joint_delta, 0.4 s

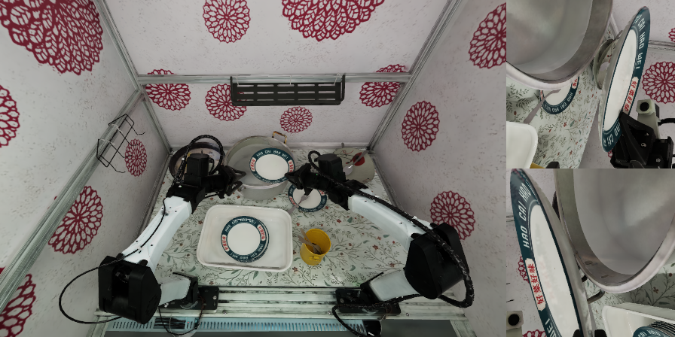R joints 25 87 63 -8 -24 79, 373 -49 224, 54 70 -46, -29 -35 -89, 4. L joints -12 74 60 -21 36 -70, 338 131 254, 53 -71 -46, 29 -35 89, 39. Camera -122 61 857, 64 3 -76, 2 -100 -2

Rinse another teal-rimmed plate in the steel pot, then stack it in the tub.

R500497499504498497496 L501497500496501501499
